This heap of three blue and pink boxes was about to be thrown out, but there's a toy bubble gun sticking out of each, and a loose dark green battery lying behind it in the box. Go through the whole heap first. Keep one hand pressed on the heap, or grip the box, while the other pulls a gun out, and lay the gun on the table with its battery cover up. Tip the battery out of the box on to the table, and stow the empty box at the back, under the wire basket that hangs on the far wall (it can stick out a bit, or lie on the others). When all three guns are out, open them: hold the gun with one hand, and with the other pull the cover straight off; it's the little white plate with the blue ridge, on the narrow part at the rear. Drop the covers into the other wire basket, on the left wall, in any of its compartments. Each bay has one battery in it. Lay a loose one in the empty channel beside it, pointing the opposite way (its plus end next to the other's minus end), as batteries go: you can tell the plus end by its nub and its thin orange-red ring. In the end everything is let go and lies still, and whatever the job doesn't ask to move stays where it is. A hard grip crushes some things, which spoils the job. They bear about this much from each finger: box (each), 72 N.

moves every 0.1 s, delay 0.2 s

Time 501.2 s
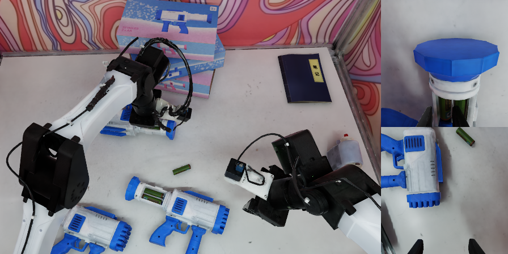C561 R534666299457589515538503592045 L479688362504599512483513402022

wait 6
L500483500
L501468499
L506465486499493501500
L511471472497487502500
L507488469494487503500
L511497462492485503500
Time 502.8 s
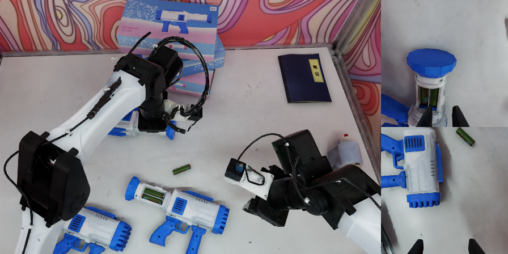C561 R534666299457589515538503592045 L484679351501600508499508400022

L509499470496483501511
L511499466495482501500
L512500464495480501500
L509501471495483501500
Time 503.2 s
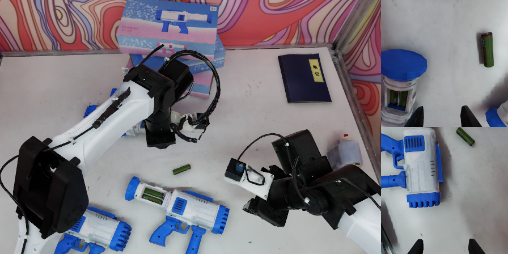C561 R534666299457589515538503592045 L487679342499600504515504401040

L510501468494482500500
L511501467494481500500
L509502470494484500500
L509508481496488499500
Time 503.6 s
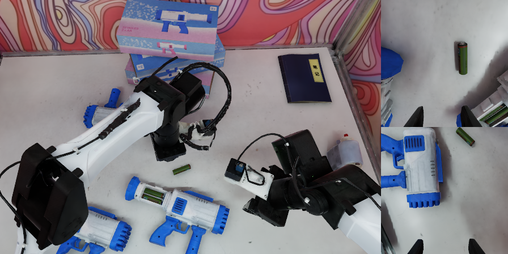C561 R534666299457589515538503592045 L491679333498600501530501405040

L507514490497493499500
L505519496497495500500
L505519499498497500500
L505516499
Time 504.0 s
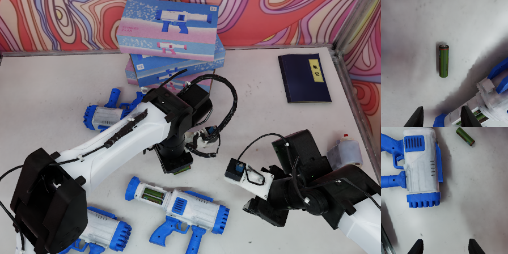C561 R534666299457589515538503592045 L493681327498600498540499408040

L504519498
L503520498497500501500
L503522498497500501500
L502524497496500502500
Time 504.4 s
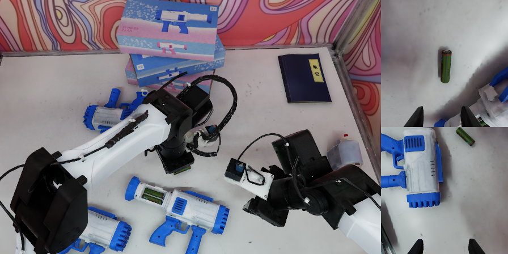C561 R534666299457589515538503592045 L494682328499600500542500409040

L502525497496500502500
L502524497496500502500
L501523496495501503500
L501522495495501503500
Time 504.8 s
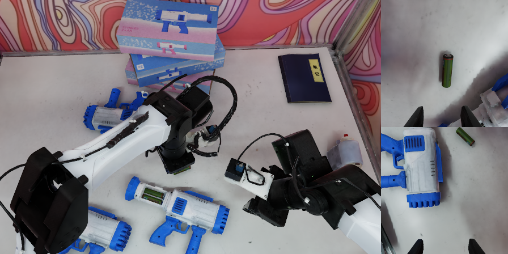C561 R534666299457589515538503592045 L495683329500600501543501410040

L501521495495501503500
L501519495495501503500
L501519495495501503500
L501516496496501502500
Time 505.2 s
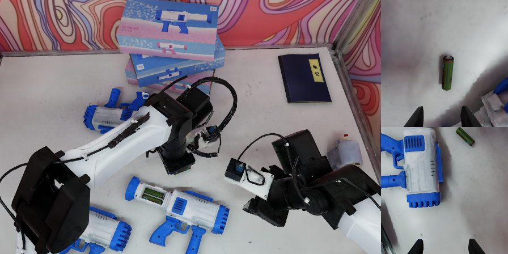C561 R534666299457589515538503592045 L495685329500600501543501410040

L501508498
hold
L501496501
L500497501
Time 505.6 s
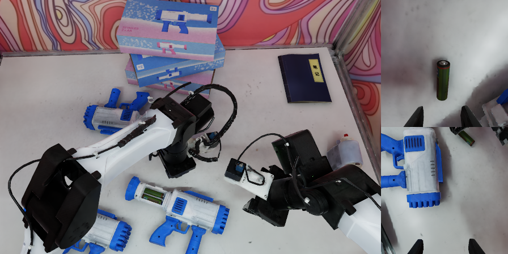C561 R534666299457589515538503592045 L495690328497600496542498409040

L500497501
L500497501
L500497501
L500497501
L500497501
L500497501
L500497501
L500497500
L500497500
L501497500
L500497501
L500497501
L500497501
L501497500
L501498500
L504504502500502500500
L506510504500503500500
L508514504500505500500
L507521502499505501500
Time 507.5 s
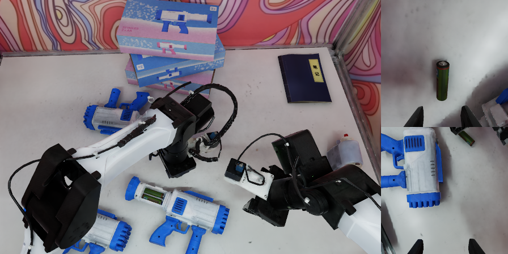C561 R534666299457589515538503592045 L495689328498600497542498409040

L505523500498504502500
L504526500497503503500
L503527500497502503500
L503527500497501502500
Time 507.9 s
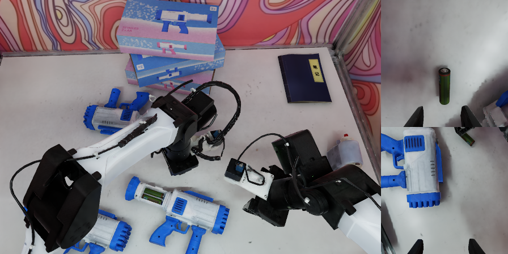C561 R534666299457589515538503592045 L497689329500600499538499408040

L503528499497501502500
L504528499498501502500
L503527498497501503500
L502525497497501503500
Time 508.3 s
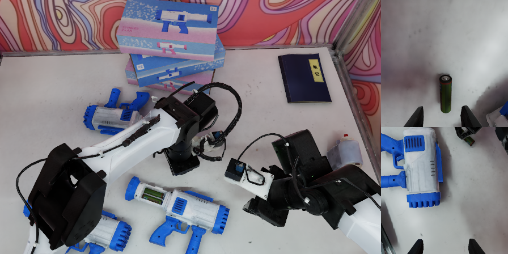C561 R534666299457589515538503592045 L498691330500600499537499407040

L500523497497500503500
L499520497497500503500
L499519498498500502500
L499519497497500503500
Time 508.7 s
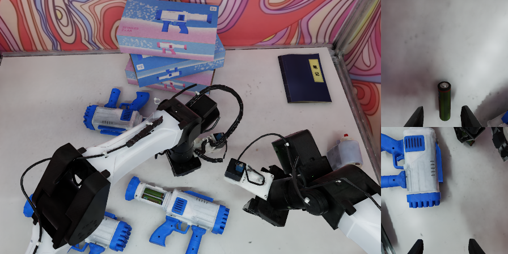C561 R534666299457589515538503592045 L499693330500600499537499407040

L499518497498500502500
L498513497
L499506499
L498502498
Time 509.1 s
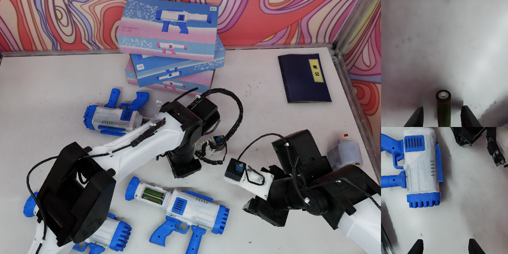C561 R534666299457589515538503592045 L499697330498600497537498407040

L498501498
L497501497
L497501497
L497501498499500501460
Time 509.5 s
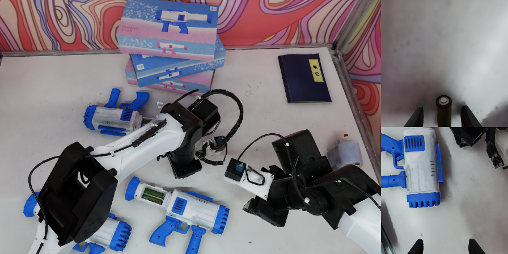C561 R534666299457589515538503592045 L499698330499600498537498407040

L497501497499500501460
L497501498499500501482
L497501498499500501488
L497501498499500501488
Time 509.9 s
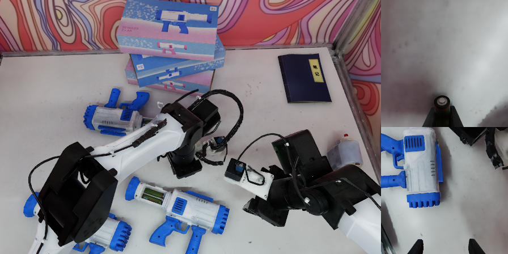C561 R534666299457589515538503592045 L500698330499600497536498407013

L497501499499500501488
L497501498
L497501498
L497483498
L496465498
L489447496500502501490
L483431496502505499490
L471438491502509498490
L462447490503511497490
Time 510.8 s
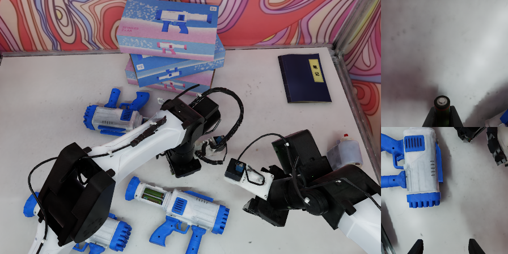C561 R534666299457589515538503592045 L498693328496600494536496407013

L455462489503512497490
L468477494503510498490
L472484496504511497490
L472486496505513497490
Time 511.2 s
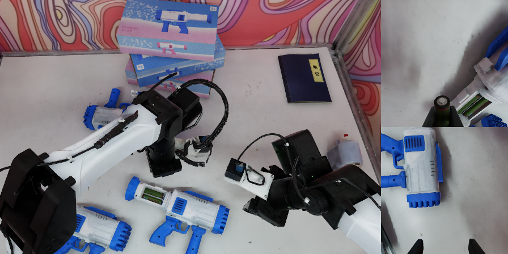C561 R534666299457589515538503592045 L486681322496600493528494404013

L464485494505514496490
L473481500506510496490
L474481502507511495490
L472484499506513496490
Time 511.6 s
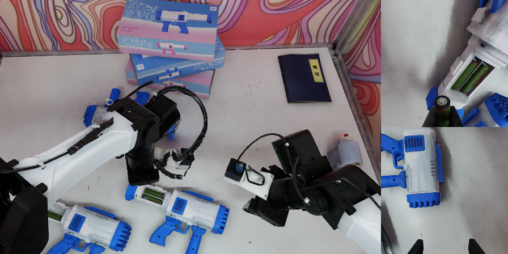C561 R534666299457589515538503592045 L475681317494599491517492402013

L464487494505514497490
L472486498505511497490
L473485499506512497490
L471487497505513497490
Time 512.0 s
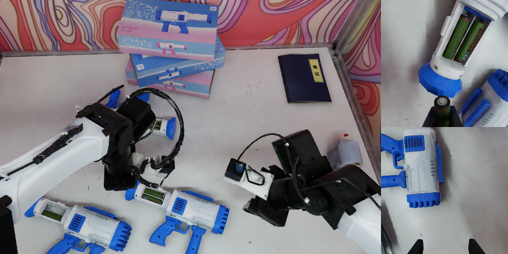C561 R534666299457589515538503592045 L465679314496600492508492401013

L462489493505514498490
L471488497505511498490
L472487497505513498490
L470488496505514498490
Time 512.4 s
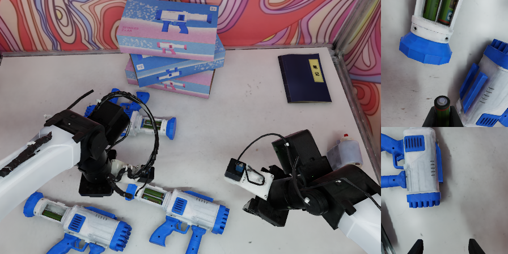C561 R534666299457589515538503592045 L454678310496600493498493400013

L461490491504515498490
L470490495504512498490
L471489495504513498490
L469491493503514499490
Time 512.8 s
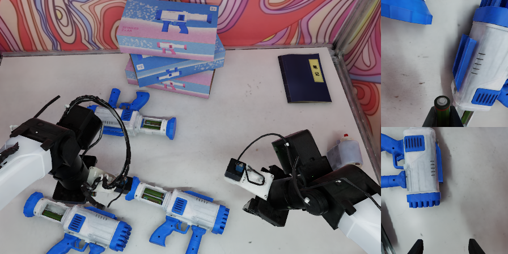C561 R534666299457589515538503592045 L444677306497600494488494401013

L463492489502514499490
L471491492503512499490
L478496494503512500490
L483502495502511500490
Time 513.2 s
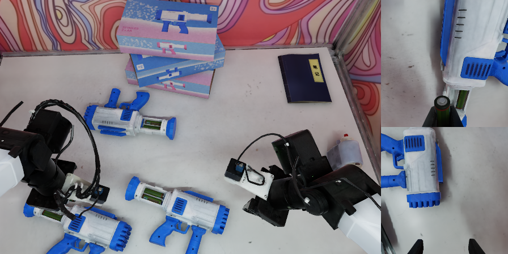C561 R534666299457589515538503592045 L433676303498600495479495402013

L483505496502509500490
L485503499503507500490
L491502503504506500490
L495502505505504500490
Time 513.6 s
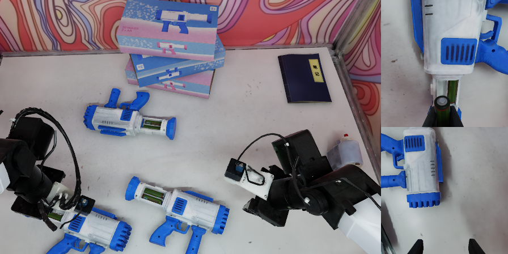C561 R534666299457589515538503592045 L427678299498600493471493405013

L497503506504503500490
L498504506504502500490
L498503507504501500490
L498504506504500500490
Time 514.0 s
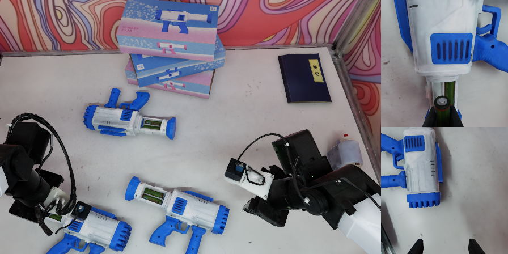C561 R534666299457589515538503592045 L426681298498600494467494406013

L498502506503500500490
L498499506503500500490
L498497506
L498497505
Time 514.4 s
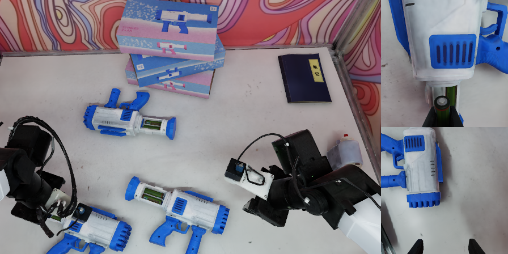C561 R534666299457589515538503592045 L426683299498600495466495406013

L498497504
L498497504
L498497504
L499497503
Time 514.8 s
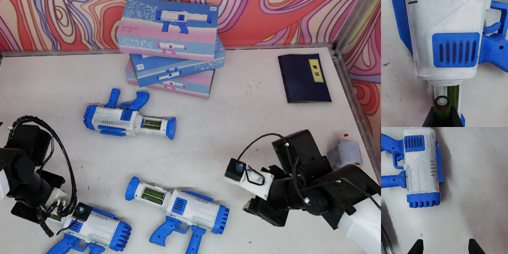C561 R534666299457589515538503592045 L426683299498600496466496406013

L499497503
L500497503
L500497503
L500497503
L500497503
L500497503
L500497502
L500498501
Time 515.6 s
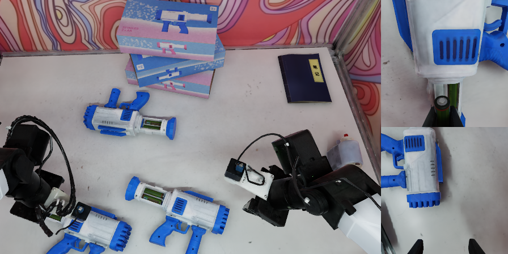C561 R534666299457589515538503592045 L426683299498600496466496406013

hold
hold
hold
hold
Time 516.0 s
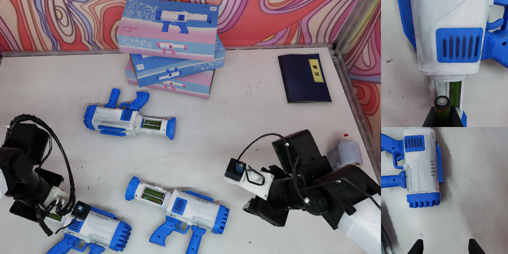C561 R534666299457589515538503592045 L426682300498600498466497406013

L498505501
L496509502
L496510502
L498510500
L500510497
L500510495497501500490
L500510494496501500490
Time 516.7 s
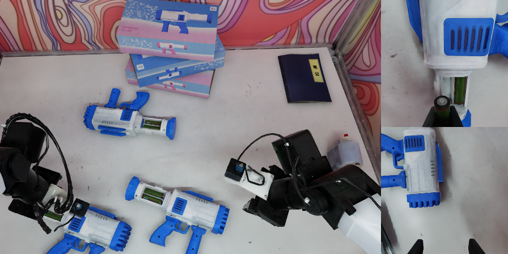C561 R534666299457589515538503592045 L424682302498600500467500406013

L500508494497501500490
L500505495
L500505497
L500507499
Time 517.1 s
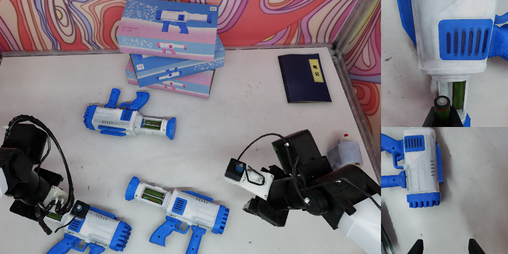C561 R534666299457589515538503592045 L424684301498600498466497406013

L500507500
L500507501
L500507501
L500506501
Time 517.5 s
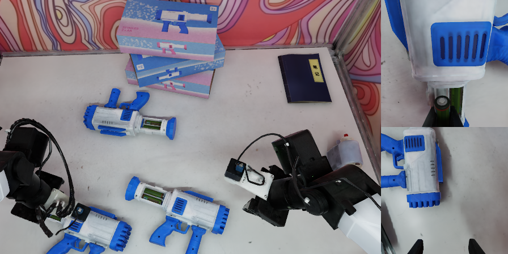C561 R534666299457589515538503592045 L424686300498600498466497406013

L500506501
L501504501
L500502501
L500501500500500500514
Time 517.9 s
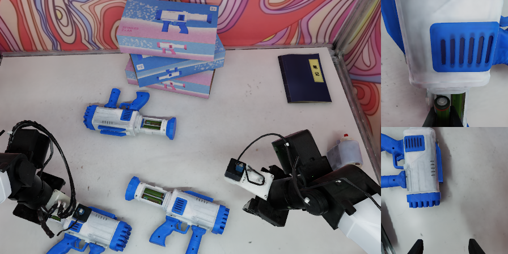C561 R534666299457589514538503592045 L424688300498600498466497406013

L500500500499500500509
L500500500499500500507
hold
hold
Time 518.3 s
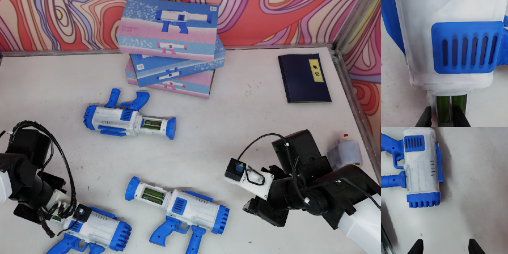C561 R534666299457589514538503592045 L424688300498600498466497406023

hold
hold
hold
hold
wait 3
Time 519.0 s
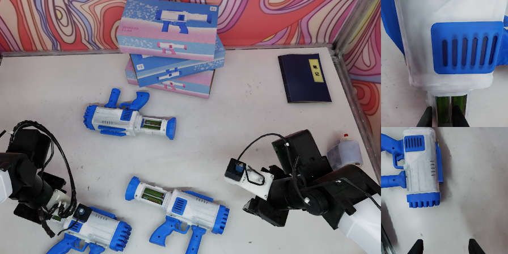C561 R534666299457589514538503592045 L424688300498600497466497406022

hold
L500483500
L500467500
L500453501
L500447499
L500454494500500500523
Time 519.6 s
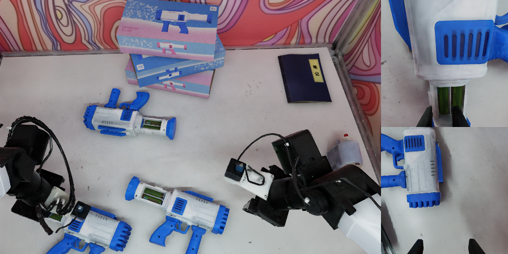C561 R534666299457589514538503592045 L424684301498600497466496406022

L500463490499500500523
L500478489498500500513
L500488491
L500493494
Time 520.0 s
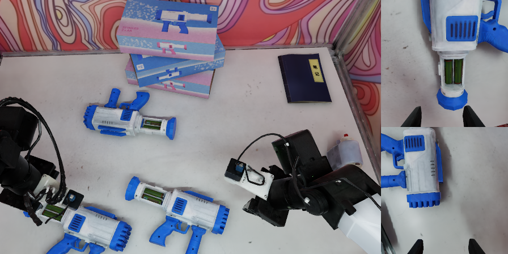C561 R534666299457589514538503592045 L424670302498600498466497406044

L501495498
L501494500
L501494501
L501495501
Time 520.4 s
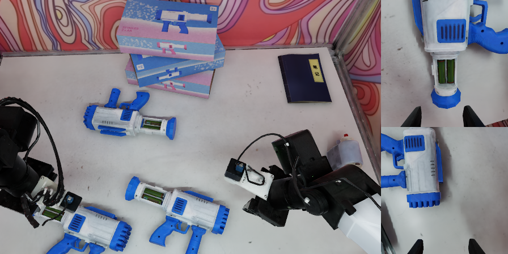C561 R534666299457589514538503592045 L424669300498600495465495406044

L501496502
L501498502
hold
hold
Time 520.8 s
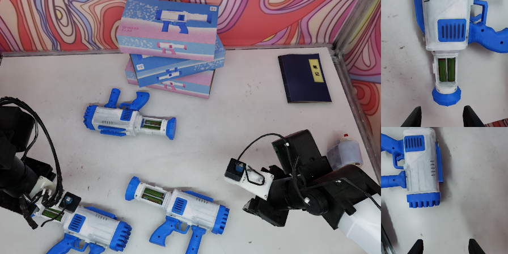C561 R534666299457589514538503592045 L424668300498600497465497406044

hold
hold
hold
hold
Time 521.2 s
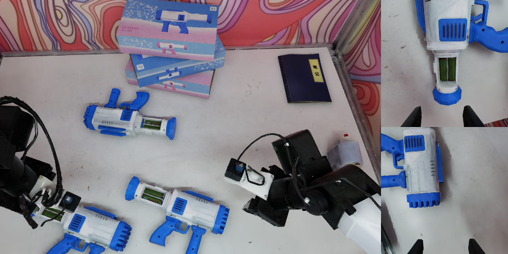C561 R534666299457589514538503592045 L424668301498600497465497406044

hold
hold
hold
hold
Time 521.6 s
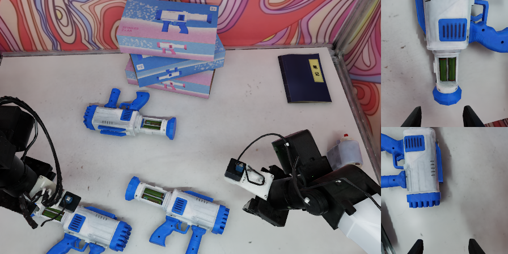C561 R534666299457589514538503592045 L424668301498600497465497406044

hold
hold
hold
